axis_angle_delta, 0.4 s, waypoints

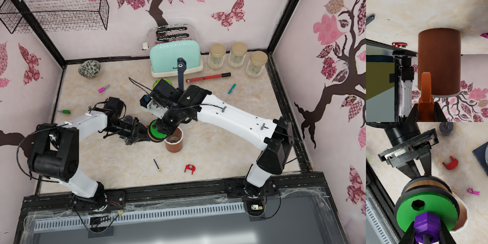R 207 27 218, 11 42 -90, 83 -54 -15, 27. L 220 83 109, -21 -88 -43, 97 -23 -1, 14. Camera -133 -28 915, 45 -3 -89, -8 -100 -1

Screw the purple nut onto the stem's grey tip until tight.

right position: 0.0 0.2 -0.3; rotation: 0.09 0.46 -0.88 22.0; gripper: 0.0
left position: 0.0 0.0 0.1; rotation: -0.93 0.22 -0.30 0.2; gripper: 0.0
